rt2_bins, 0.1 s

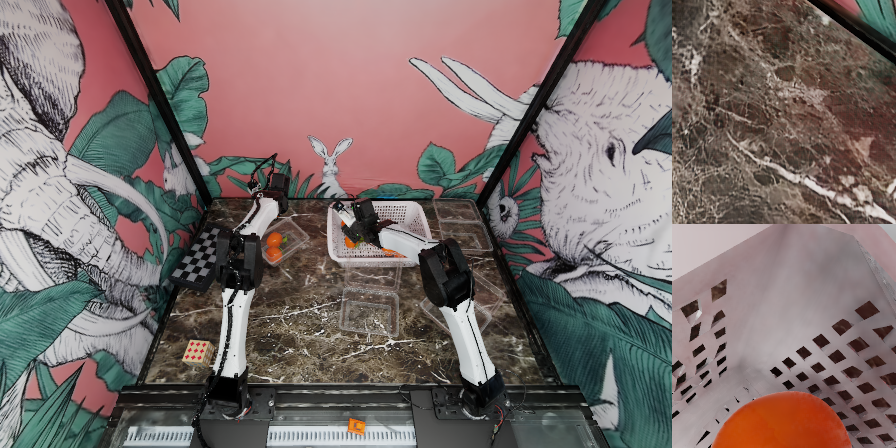R 557 -4 71, 69 29 -67, 64 -68 36, 44. L 593 317 91, 48 48 -73, 69 -72 -1, 79. Camera -122 61 882, 64 -1 -77, 0 -100 1

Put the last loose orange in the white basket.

0 128 128 129 129 128 128 149 128 128 128 128 128 128 39
